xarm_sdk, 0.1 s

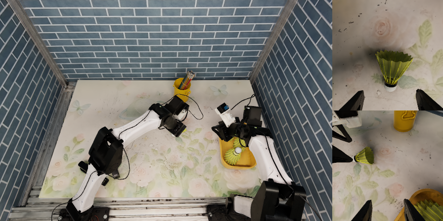R 332 -271 159, 56 45 -69, 59 -81 -5, 43. L 379 -85 80, 29 -27 -92, -69 -72 0, 70. Camera -107 -22 926, 57 -2 -82, -2 -100 1
right.set_servo_cartesian([332.2, -271.4, 159.3, -176.2, -45.9, 33.3])
right.set_gripper_position(395)
left.set_servo_cartesian([378.9, -84.7, 79.9, -179.9, -23.3, -44.0])
left.set_gripper_position(651)

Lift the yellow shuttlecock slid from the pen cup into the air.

right.set_servo_cartesian([337.9, -275.9, 169.8, -179.0, -48.7, 34.3])
right.set_gripper_position(393)
left.set_servo_cartesian([376.2, -91.0, 70.8, -179.9, -23.3, -45.2])
left.set_gripper_position(643)
